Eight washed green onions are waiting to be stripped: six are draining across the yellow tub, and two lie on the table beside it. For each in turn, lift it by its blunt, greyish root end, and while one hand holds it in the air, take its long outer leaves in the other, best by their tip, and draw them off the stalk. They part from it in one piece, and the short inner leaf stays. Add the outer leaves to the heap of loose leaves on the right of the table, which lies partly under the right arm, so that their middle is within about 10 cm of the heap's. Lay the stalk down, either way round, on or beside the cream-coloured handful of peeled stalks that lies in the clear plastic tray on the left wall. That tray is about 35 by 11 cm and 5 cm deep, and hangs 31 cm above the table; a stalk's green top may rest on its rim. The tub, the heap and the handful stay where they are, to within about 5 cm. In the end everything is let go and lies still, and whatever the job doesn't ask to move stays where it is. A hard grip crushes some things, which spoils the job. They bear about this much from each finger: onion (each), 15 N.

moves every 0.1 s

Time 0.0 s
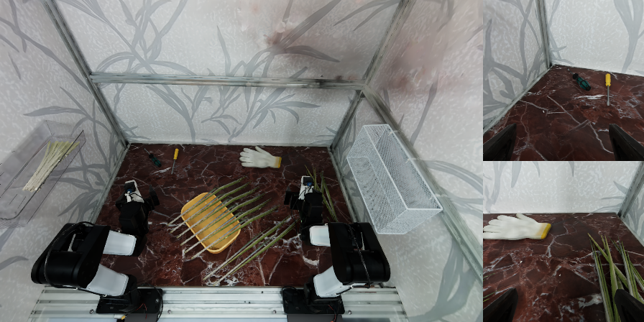C550 R570696376507533594600498493094 L402689369465515592594505535095

R499494500500498499460 L502497499498502500460
R497489499500496499460 L504495497496504501460
R491472498501490496470 L510487493490509502460
R486453498504485494490 L515482490484513503466
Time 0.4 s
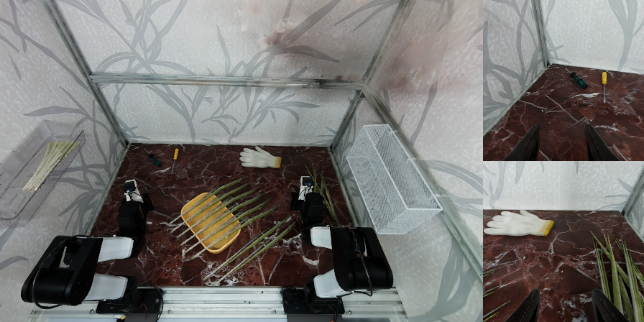C550 R568693375503535594600497498048 L404685367469518593595507530038

R476435497505475491495 L521482486475519505476
R467429494504468488500 L525490482467524507492
R458436488501461485500 L529508475458527508500
R451447483499458483500 L531521469452530509500
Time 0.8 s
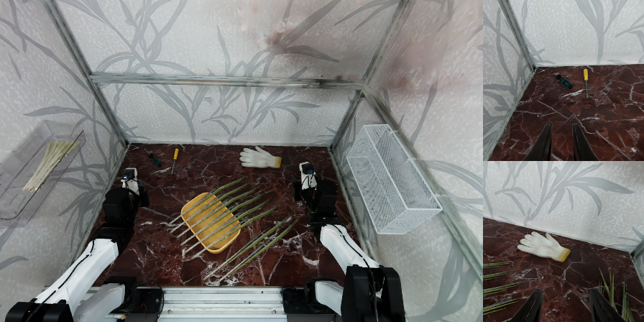C550 R560668376480526595596485524045 L410672365487533593598516508022

R447459479497456482500 L533530464451531509500
R446464476497455482500 L533529460453531508500
R445463473498454483500 L533532458455531508500
R445460472499454483500 L533531458456531507500
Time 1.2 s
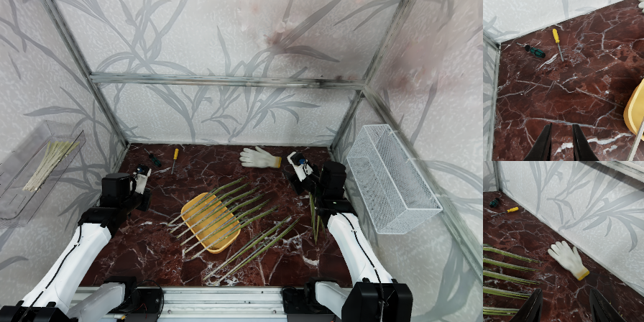C550 R547651374450531580574469559045 L418676358506568573594521473022

R445463471499454483500 L533530457458532507500
R445467469498454483500 L534527457460532506500
R450472468498458485500 L534529456464529505500
R456476467497461486500 L533531456468527505500
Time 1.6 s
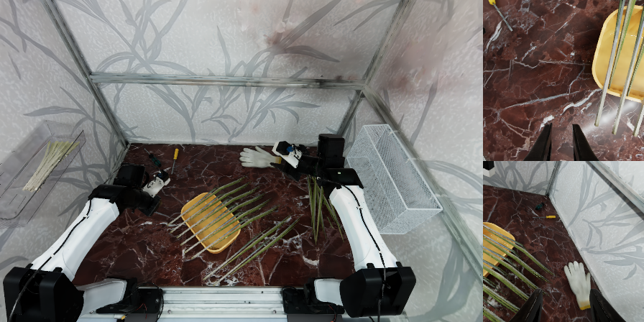C550 R531636371428540556538456581045 L428684349517591539580511441022

R464483468497467489500 L528531460476520503500
R471487470496472491500 L522528467483513502500
R480494473495479494500 L515520477491507500500
R485496477495484496500 L510519481493504500500
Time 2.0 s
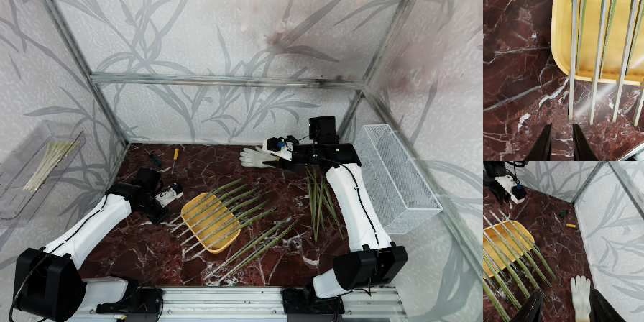C550 R523630368421548538513453587045 L435692341518596522570503429022

R491499481496489498500 L505512488495502500500
R493500484497493500500 L504506493
R495499487497495501500 L502504494
R494498489498496502500 L502504494
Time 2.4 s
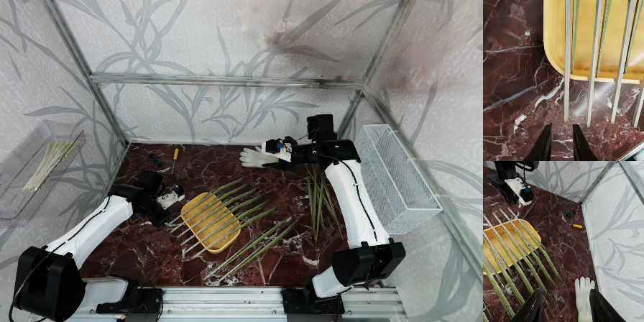C550 R522631366421551533508455589045 L435693340518596521569503428022

R494497490498496502500 L502504493
R494496491499496502500 L502504493497500499500
R496496492499496502500 L501504493497500499500
R497496494 L501503494
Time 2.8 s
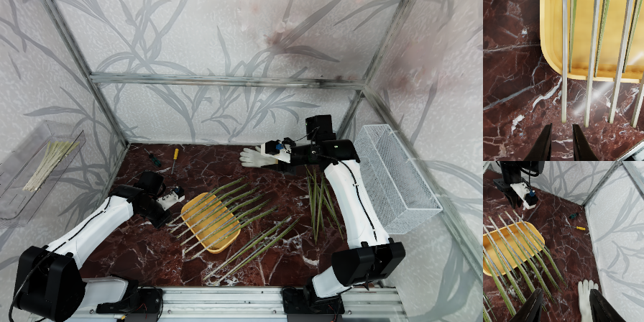C550 R521631364419550530506456590045 L436694339518596520569502428022

R498496497 L501501496
R499497499 L500500497
R500498500 L500500498
hold
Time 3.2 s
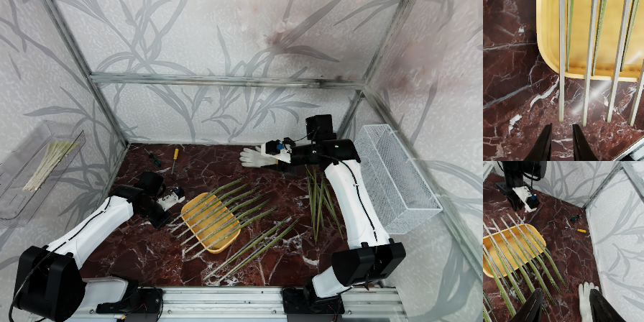C550 R520630363418550529505456590045 L436694339519596519569500428022

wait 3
L500504501
L501508502
L503518504
L505526508
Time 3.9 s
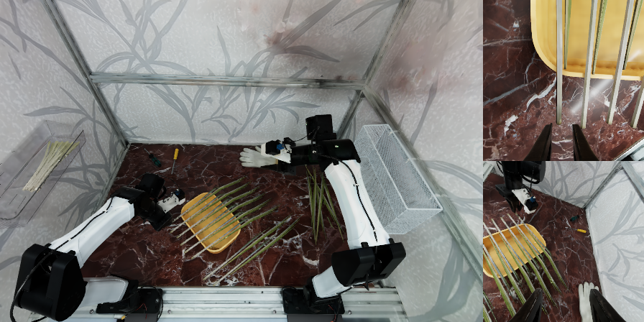C550 R520630363418550529505456590045 L436698338519597516569499428022

L507530510502501500500
L507528513503501500500
L506519514505501500500
L505512514505500499500
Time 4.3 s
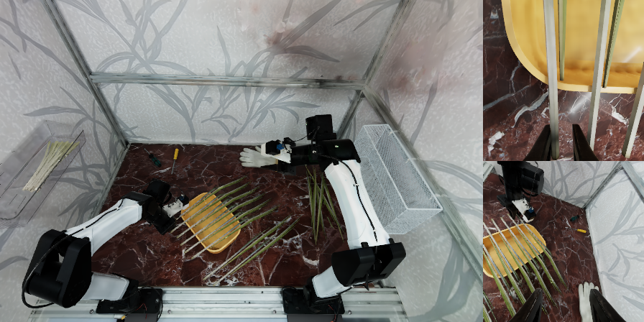C550 R520630363418550529505456590045 L437707338519597514568498427022

L503504512505500500500
L502500510504500500500
L501498507503500500500
L500498505
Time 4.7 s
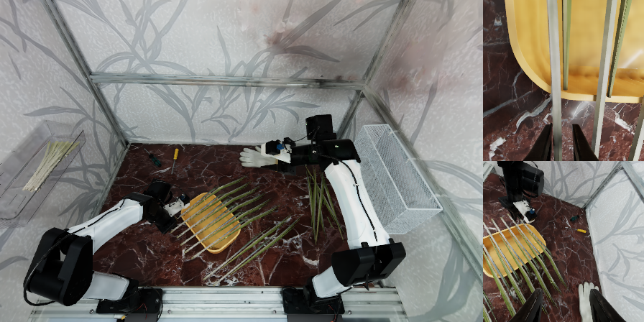C550 R520630363418550529505456590045 L438708339519597516568499427022

L500498505502500500486
L500498505502500501486
L500498505502500500494
L500498505
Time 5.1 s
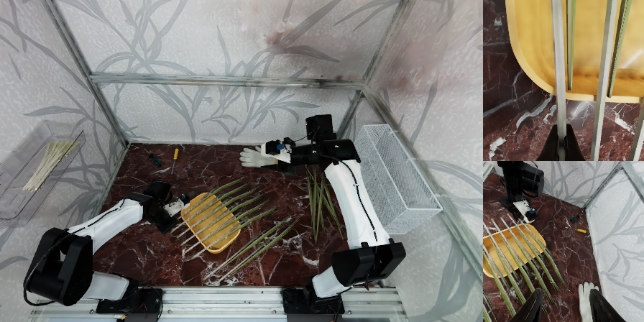C550 R520630363418550529505456590045 L438708339519597516568499427007

L500498505
L500498505
L500492504503501499500
L500486505504502498500
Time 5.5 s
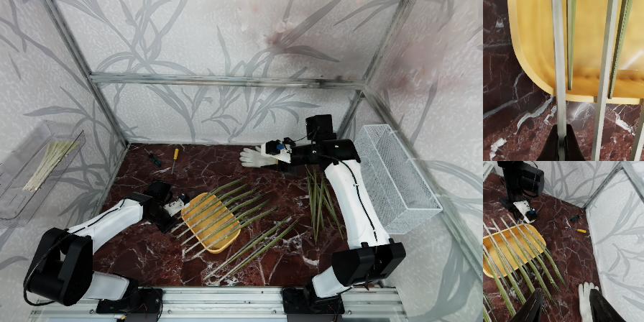C550 R520630363418550529505456590045 L438708340519597517568499427007

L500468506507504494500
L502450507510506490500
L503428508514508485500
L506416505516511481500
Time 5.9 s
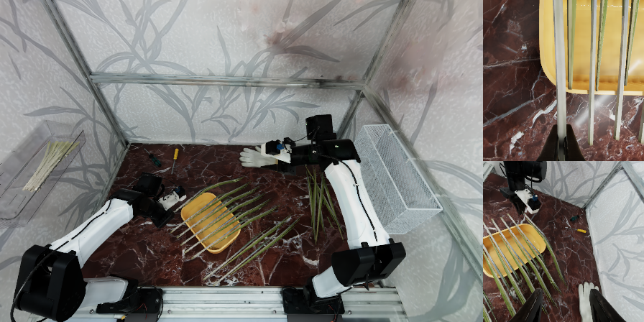C550 R520630363418550529505456590045 L438693343529592527566502425006

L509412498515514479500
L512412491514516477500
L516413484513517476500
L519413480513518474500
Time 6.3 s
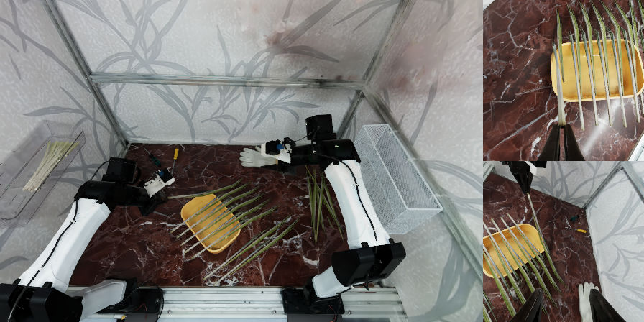C550 R520630363418550529505456590045 L439666344550577539558503419006

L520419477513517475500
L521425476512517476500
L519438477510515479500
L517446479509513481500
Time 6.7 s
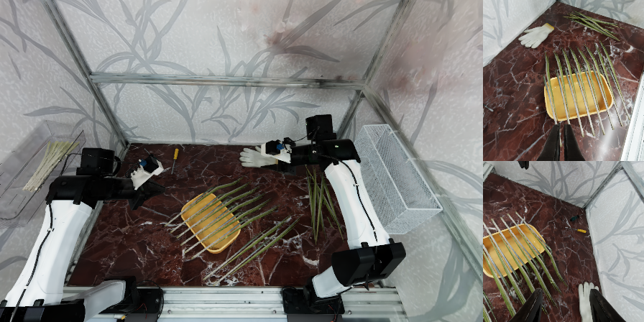C550 R520630363418550529505456590045 L443645341569560540548502412006

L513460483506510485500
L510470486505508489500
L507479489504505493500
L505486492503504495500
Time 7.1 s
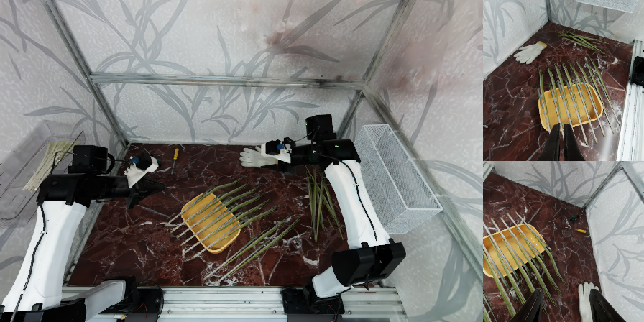C550 R520630363418549529505456590045 L445638338577553537543501410006

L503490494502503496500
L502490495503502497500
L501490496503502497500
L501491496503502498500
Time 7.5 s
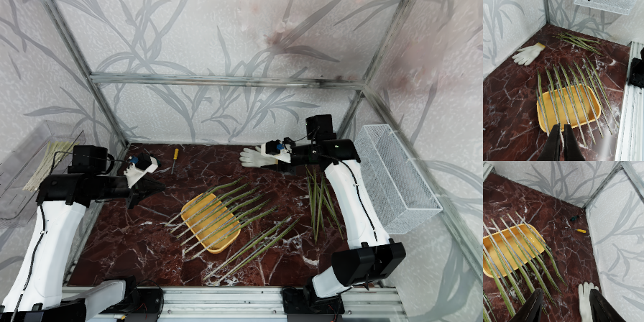C550 R520630363418549529505456590045 L445637338578551536542500409006

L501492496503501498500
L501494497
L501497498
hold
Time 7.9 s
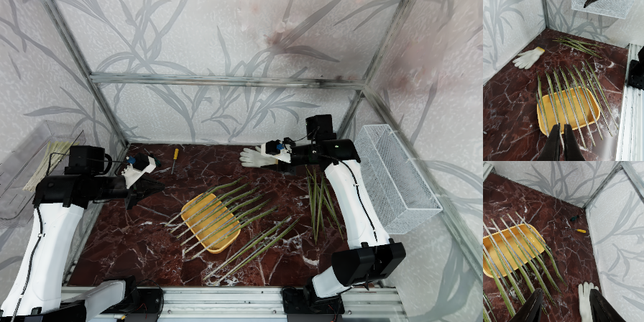C550 R520630363418549529505456590045 L446635337579549537541502409006

hold
hold
hold
L498507501498499503515
L497514501496497505515
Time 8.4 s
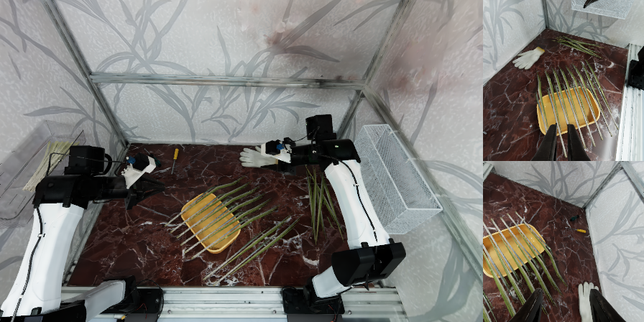C550 R520630363418550529505456590045 L446635337579549537541502409016

L492533502491494512509
L488552503487490518500
L482575504480485526500
L477588505477481531500
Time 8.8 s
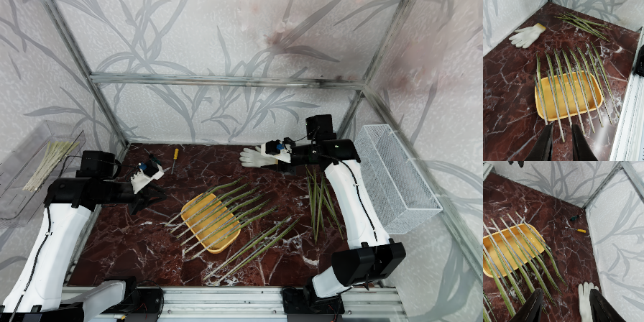C550 R520630363418550529505456590045 L444649336568565534547497412021

L472594507476478535500
L468597509476477538500
L469592511479478535500
L470585510483480532500
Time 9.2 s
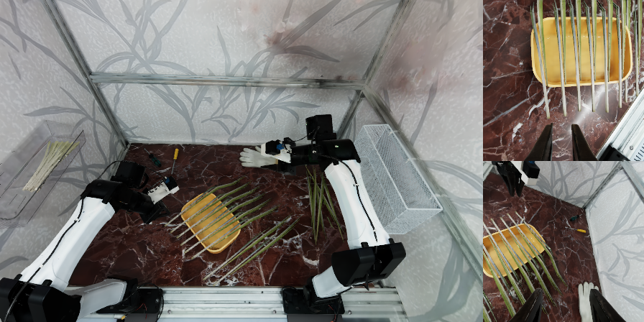C550 R520630363418550529505456590045 L439677337538590522562493422021

L475569509490484524500
L480556508495488518500
L486540507499492512500
L490529506500495508500
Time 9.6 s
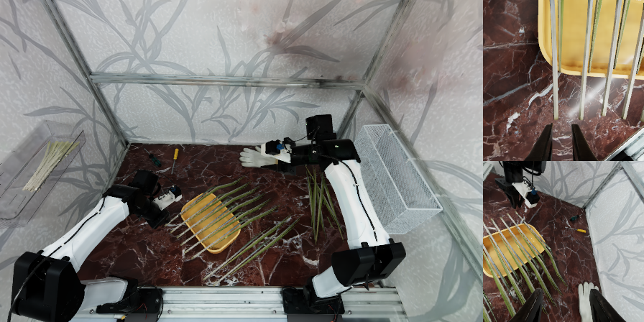C550 R520630363418550529505456590045 L435693338523595519570497429021

L494518504501497506500
L495513502500498505500
L495511499499498505500
L495510497498498505500
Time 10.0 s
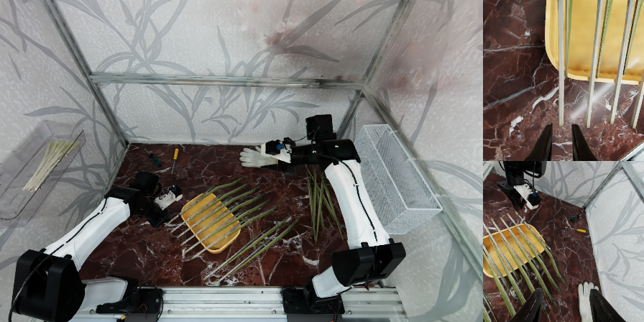C550 R520630363418550529505456590045 L435694340522595522571499430021

L495510496497498505500
L495510495497499505500
L495509495497499504500
L496507497498499503500
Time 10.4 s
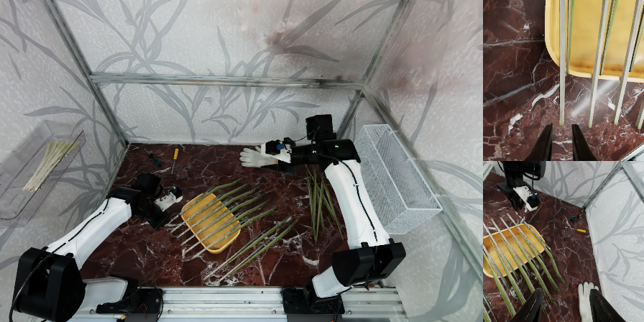C550 R520630363418550529505456590045 L434696339519596520572500430021

L498503499
hold
hold
hold
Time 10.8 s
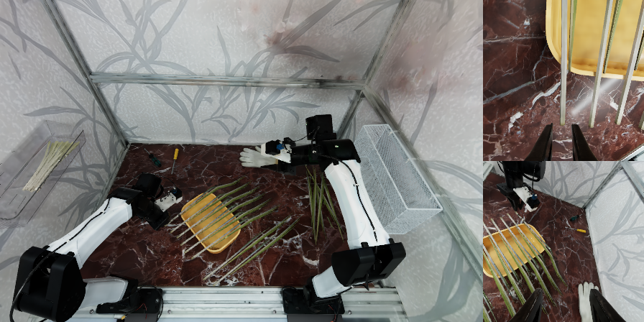C550 R520630363418550529505456590045 L433697339517596520572501431021

hold
L502506501
L504512502
L506523505499502500500
L508530508
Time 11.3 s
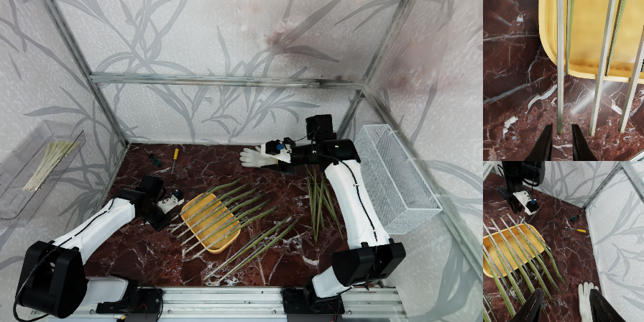C550 R520630363418550529505456590045 L435702339517597517571500430021

L507526509
L506518509503501499500
L504506509504500498500
L502500508504500499500
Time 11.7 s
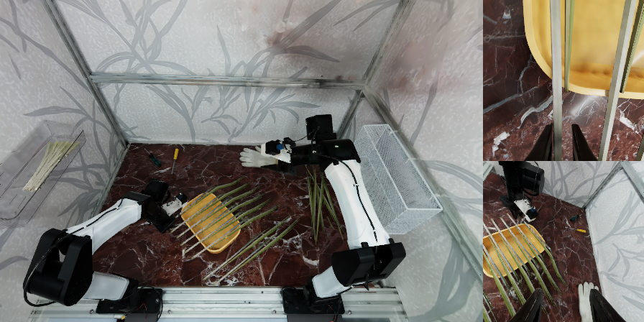C550 R520630363418550529505456590045 L436708340518597517571500429021

L501498505
L501497502
L500497501501500499487
L500498501501500499486
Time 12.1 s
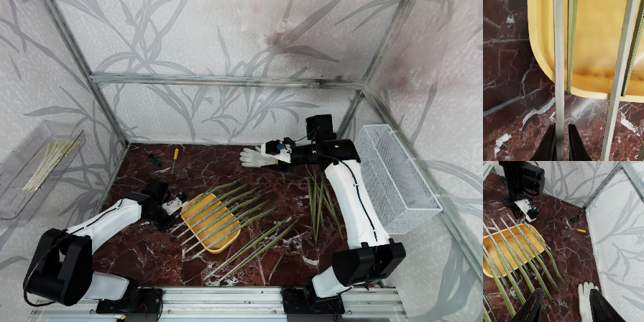C550 R520630363418550529505456590045 L436708341518597518571500429010

L500498501501500499493
L500498501
L500498501
L500498501
L501498501501501499508
L501498501
L501498500
